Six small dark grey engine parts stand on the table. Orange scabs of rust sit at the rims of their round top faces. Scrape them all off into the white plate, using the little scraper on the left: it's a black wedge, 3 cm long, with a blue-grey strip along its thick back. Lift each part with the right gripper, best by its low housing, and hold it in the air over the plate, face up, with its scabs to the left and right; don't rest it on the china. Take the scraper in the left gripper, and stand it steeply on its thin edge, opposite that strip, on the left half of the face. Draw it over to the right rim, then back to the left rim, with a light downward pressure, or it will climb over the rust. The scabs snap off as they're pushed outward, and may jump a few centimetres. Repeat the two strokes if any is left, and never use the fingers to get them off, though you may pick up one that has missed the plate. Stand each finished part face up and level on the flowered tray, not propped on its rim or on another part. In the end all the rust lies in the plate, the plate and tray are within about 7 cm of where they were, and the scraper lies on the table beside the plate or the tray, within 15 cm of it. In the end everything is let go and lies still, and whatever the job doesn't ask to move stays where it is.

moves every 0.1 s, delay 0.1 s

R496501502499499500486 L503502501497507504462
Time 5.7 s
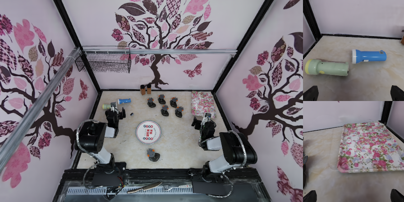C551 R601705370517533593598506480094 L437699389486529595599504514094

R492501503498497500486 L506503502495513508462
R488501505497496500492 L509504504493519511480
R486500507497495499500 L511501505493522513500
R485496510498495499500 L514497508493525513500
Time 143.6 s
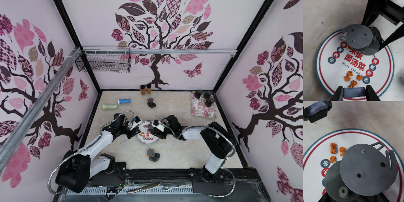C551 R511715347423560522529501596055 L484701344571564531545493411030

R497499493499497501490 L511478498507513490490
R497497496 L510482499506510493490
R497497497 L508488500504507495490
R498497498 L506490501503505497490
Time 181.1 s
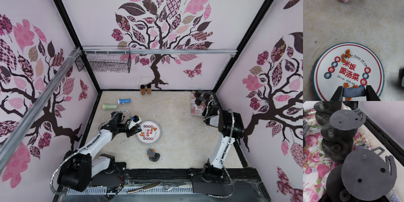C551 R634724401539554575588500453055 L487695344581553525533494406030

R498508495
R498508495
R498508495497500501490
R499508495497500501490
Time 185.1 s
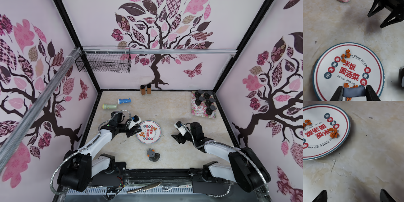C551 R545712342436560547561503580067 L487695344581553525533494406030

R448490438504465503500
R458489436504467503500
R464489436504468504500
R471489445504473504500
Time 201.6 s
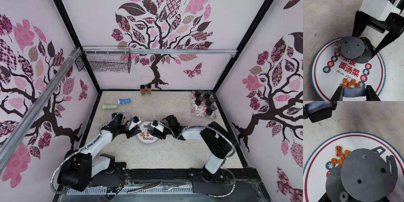C551 R509714346421558520525501597055 L486698343579556525536492407030

R501501497 L503487502504503497490
R501501498 L502489503503502498490
L501493502
L501497500
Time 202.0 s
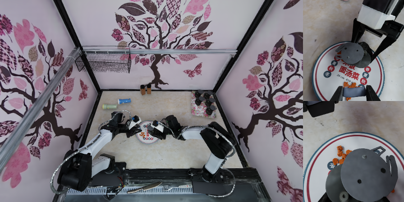C551 R509714346421558519524502597055 L487695344581554525533494406030

hold
hold
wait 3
R517489500500508500490 L493506503499503507490
R534478501500515500490 L487512505499507515490
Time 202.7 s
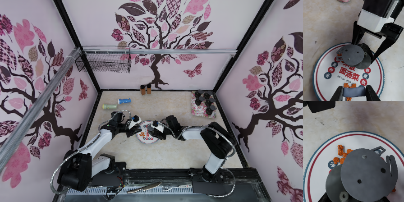C551 R510714345421558518524502597055 L487695344581554524532494406030

R546478510501523500490 L482517508498509521490
R549483525501528500490 L478524507498511525490
R555497538500533498490 L475529502497512527490
R560506542498536497490 L473530501496512528490
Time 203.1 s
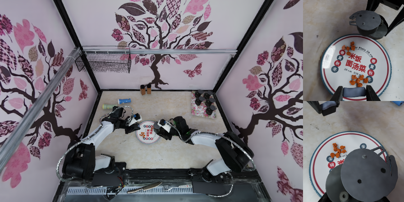C551 R519706344423556530537501593055 L484696348575564519526499403030

R564505545499537498490 L472530500496513529490
R564500546501538499490 L472529500496513529490
R564497547502538499490 L471529500496513530490
R564495547503538500490 L471528500496513530490
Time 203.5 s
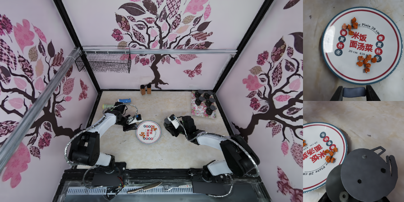C551 R540708356441560554569503572055 L477703351556582510513503401030

R566493548504539500490 L472529500496513530490
R567493548505539499490 L473530500496513530490
R568493548505540499490 L477535498496510529490
R568492549505540499490 L480538497496509528490
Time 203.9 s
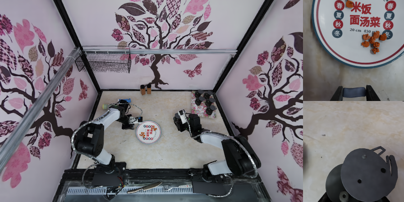C551 R558708367463560571590503544055 L472710354535594504500504400029

R569490552505540499490 L486535497497505523490
R570487554506541499490 L490531499498503518490
R572486553506541498490 L493525500500500513490
R573488550506541498490 L494523498499499511490
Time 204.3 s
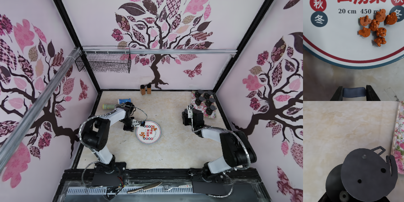C551 R576708379490561579599503511055 L470718354517599501492502400029

R575492546504542497490 L494520496498498509490
R576496543503542497490 L493518493497498508490
R571507538502538497490 L492515492497498507490
R565517534501533497490 L492513491497498506490
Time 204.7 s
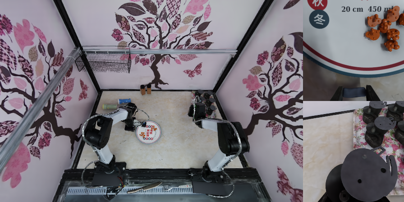C551 R594706394517558579597503476055 L471721355513599503492504400029

R549525525501525497490 L492512491496498506490
R536528519501517496490 L492511490496498505490
R526522514502512496490 L492511490496498505490
R522514516504509496490 L493510491496499504490
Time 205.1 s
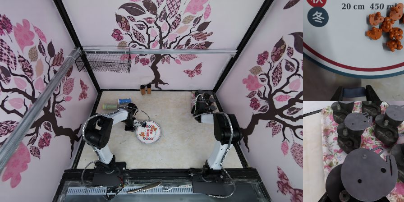C551 R606716400531562572591502459055 L470722355511599503493504400030

R519503517507508496490 L496506494497499503490
R518497517508508496490 L498502497
R517494514507508496490 L499500498
R517494512506508496490
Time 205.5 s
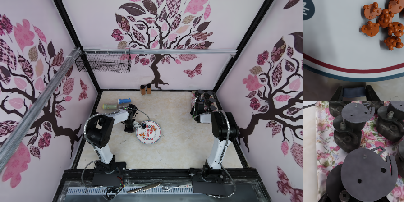C551 R606721401532562572591502458055 L469724353508600501494501400030

R516495510505507496490
R516495509504507496490
R516497508504507496490
R516497508504507496490
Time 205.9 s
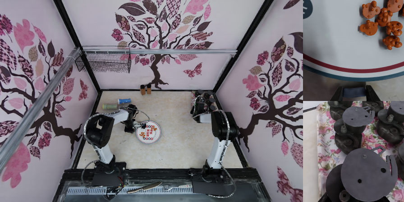C551 R607720402532560573591502458055 L469724353508600500494501400030

R515497506503507496490
R511496503502506496490
R507496501502504497490
R503497500
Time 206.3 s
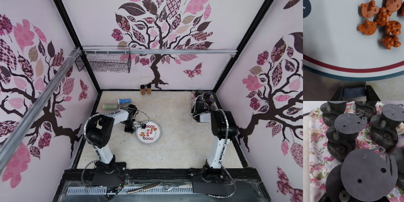C551 R610720404538558573589501454055 L469724353508600500494500400030

hold
R499502499
R498503499
R498503499
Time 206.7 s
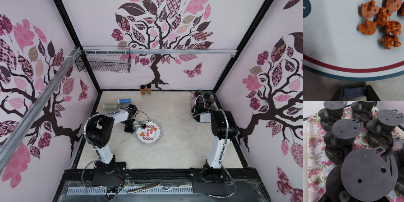C551 R611718405540556573588500452055 L469724353508600500494500400030

R499503499
R499502499
R499502499
R499502499
R499502499
R499502499
R499502499
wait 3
R500504499
R500507500
R499508500
R499509501
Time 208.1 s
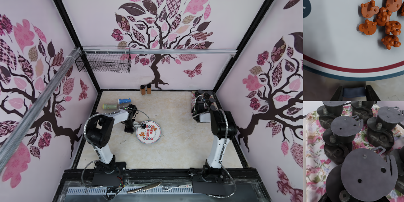C551 R611720404540557572588500452055 L469724353508600500494500400030

R499507501
R500505502
R499505502
R499506501
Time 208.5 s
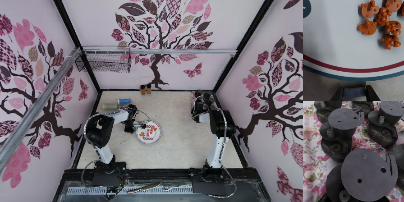C551 R611723404540557572588499452055 L469724353508600500494500400030

R499506501
R500507500
R499509499
R499510498
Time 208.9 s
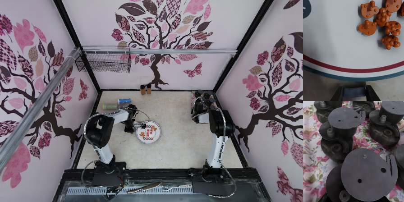C551 R611724405540556573588500452055 L469724353508600500494500400030

R499510497
R499510495
R499510495497499501490
R499510494496499501490
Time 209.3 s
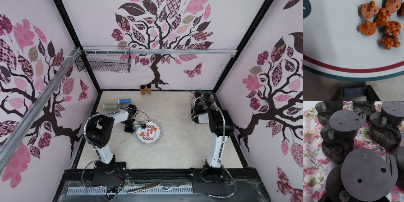C551 R611724406540554574588501452055 L469724353508600500494500400030

R499510494496499501490
R498510495496499501490
R498510495496499501490
R498510494496499501490
R498510495496499501490
R498510495496499501490
R498509495497499501490
R499509495497500500490
R499509494497500500490
R500509494497500500490
R500509494497500500490
R500500500500500500490
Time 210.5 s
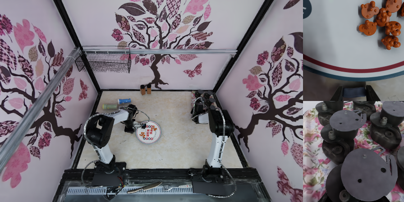C551 R611724406540554574588502452055 L469724353508600500494500400030

hold
hold
hold
R500500500500500500514 L500500500500500500522
R500500500500500500513 L500500500500500500522
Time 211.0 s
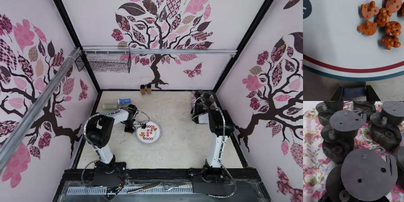C551 R611724406540554574588502452055 L469724353508600500494500400030

R500500500500500500512 L500500500500500500520
hold
hold
hold
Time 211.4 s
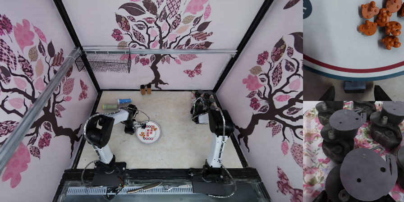C551 R611725406539554575588502452066 L469724353508600500494500400051

R498491494 L498486500500500492500
R495482489 L496472500499500485500
R491470480 L495459500499501479500
R486457475 L497452499500502476500
R482440473 L500452494499504474500
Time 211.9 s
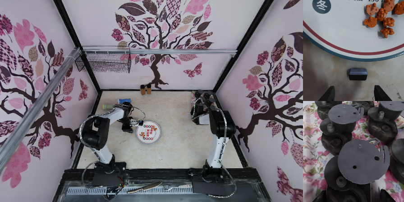C551 R609724401538557573588501453066 L467717355521598501497501400051

R482426474506502499500 L500454490497505474500
R489439484507503499500 L502462488497505478500
R497461492505503499500 L505470488497505482500
R503483497503503499500 L506477488498505486500
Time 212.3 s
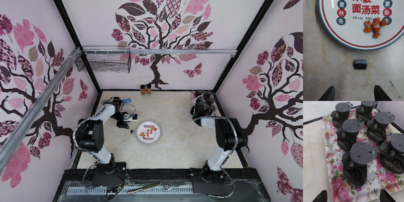C551 R603708394537556574589502454066 L464704356542591501498502400051

R503490498502503498500 L505481490498504489500
R503487501504503498500 L503483492499503490500
R503484503505503498500 L502485493499502491500
R501484504505502499500 L502486493499502492500
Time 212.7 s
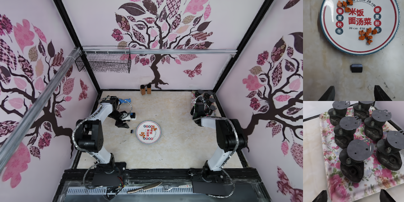C551 R604708392538557572588500453067 L465700355551586498495500400051

R500485504505501500500 L502486494499502493500
R499485505505500500500 L503489495500502494500
R499487505504500500500 L503492495499502496500
R499491504503500500500 L502495494499501497500
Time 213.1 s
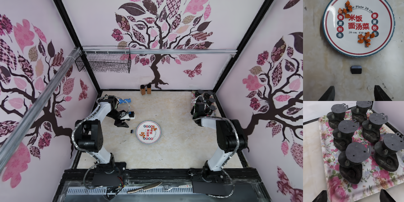C551 R604706392540556573588501452067 L465697355555584498494501400051

R499495504 L502496495
R500496504 L502496495
R500496503 L501497495
R500497503 L501497496
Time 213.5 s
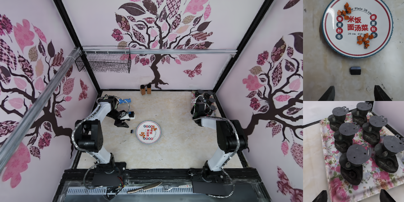C551 R604705392540555574588501452067 L465697354556583497494500400051

R500498502 L500497497
L501498498
L500499498
hold
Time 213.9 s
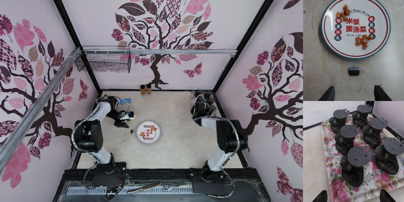C551 R604704393540554574588502452067 L465696353557582496494500400051

hold
hold
hold
hold
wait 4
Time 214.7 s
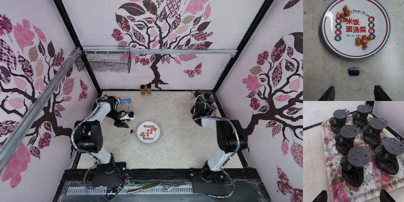C551 R604704393540554574588502452067 L465696353557582497494500400051

hold
hold
hold
hold
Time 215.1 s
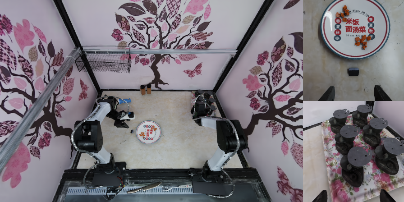C551 R604704393540554574588502452067 L465696353557582496494500400051

hold
hold
hold
hold
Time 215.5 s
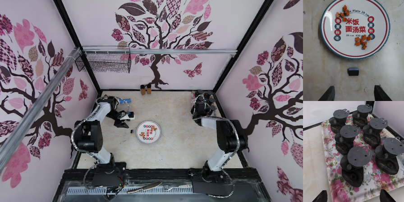C551 R604704393540554574588502452067 L465696353557582496494500400051

done
